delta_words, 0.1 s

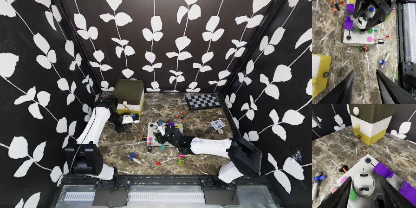R 22 752 391, -58 50 64, 74 -1 68, 63. L -148 691 378, 50 86 2, 4 0 -100, 50. Camera 886, 1 77 63, 100 -1 0

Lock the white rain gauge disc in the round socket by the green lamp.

R left 4 up 2 near 2 tipaway 0 close 27 L right 0 open 1
